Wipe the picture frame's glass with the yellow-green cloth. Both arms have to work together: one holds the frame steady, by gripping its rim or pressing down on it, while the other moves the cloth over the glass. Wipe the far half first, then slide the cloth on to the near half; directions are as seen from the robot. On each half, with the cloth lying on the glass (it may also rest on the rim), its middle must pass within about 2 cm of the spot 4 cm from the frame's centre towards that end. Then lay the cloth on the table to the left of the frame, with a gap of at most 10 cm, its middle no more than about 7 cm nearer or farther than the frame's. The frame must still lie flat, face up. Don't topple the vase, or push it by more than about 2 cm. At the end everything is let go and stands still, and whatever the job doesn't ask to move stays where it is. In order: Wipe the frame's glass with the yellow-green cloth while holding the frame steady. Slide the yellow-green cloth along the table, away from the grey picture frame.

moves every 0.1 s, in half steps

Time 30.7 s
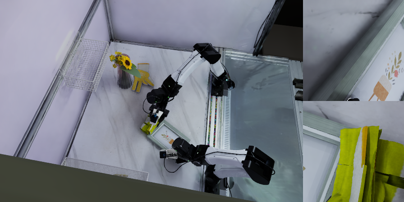C556 R505807416472582450408491538032 L528811382458578547494446584000

R494498503503504506500 L496494499
R494498503503502507500 L496494499
R494498503503502507500 L496494499
R494498503503502507500 L496494499
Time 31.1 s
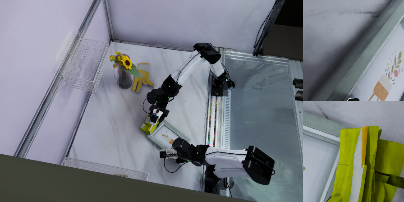C556 R505807416471582450408492538032 L528811382458578547494446584000

R494498503503502506500 L496494499
R493498503505502505500 L496496499
R493498503505504507500 L496496501
R493498503505504507500 L496496501
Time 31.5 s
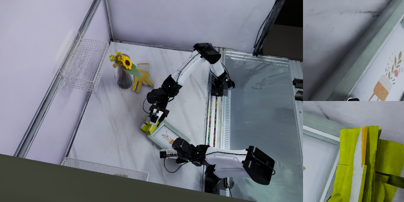C556 R506807416472582450408492538032 L529811382458578546494447584000

R493498503505504507500 L496496501
R493498503503502506500 L496496501
R493498505503502506500 L494496501
R493498503503502506500 L494496501
R493498503503502506500 L494496501
R493498503503502506500 L494496501
R493498503503502506500 L494496501
R487476509503502506500 L495478507498500500500
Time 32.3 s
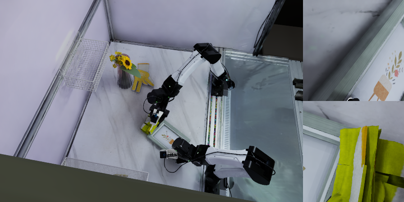C556 R506807416471582450408491538032 L529811381458578546494447584000

R482456514503502506500 L496462511
R472434522506508511500 L496440511493512507500
R459412530510514520500 L495424515492522512500
R439394532512520532500 L497426515490534520515
